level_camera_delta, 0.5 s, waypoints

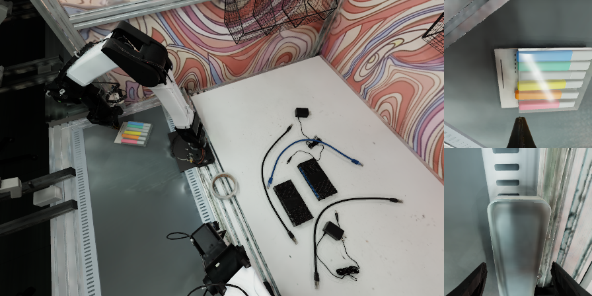R 12 679 -22, 1 100 -3, 93 0 36, 72. L -402 647 437, 5 100 -1, 99 -5 -14, 0. Camera 710, 0 88 47, 100 0 0

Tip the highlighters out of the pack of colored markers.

R501500500501500501471 L500500500500500500500
